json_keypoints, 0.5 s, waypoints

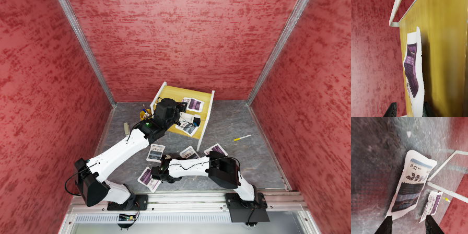R 189 5 62, 62 -39 -68, 59 -34 73, 33. L 348 7 365, 80 -53 -29, -25 15 -96, 25. Camera -128 53 863, 64 0 -77, -1 -100 -1
{"right": {"points": [114.3, 52.3, 143.9, 172.9, 14.1, 42.8, 204.3, -4.0, 81.9]}, "left": {"points": [252.6, 70.3, 399.7, 342.8, 10.7, 343.0, 354.2, 3.9, 386.1]}}

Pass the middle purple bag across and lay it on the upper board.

{"right": {"points": [119.0, 48.4, 125.8, 178.2, 11.4, 24.5, 209.9, -6.8, 64.1]}, "left": {"points": [227.4, 89.3, 395.9, 314.4, 36.0, 328.8, 330.8, 29.2, 370.9]}}
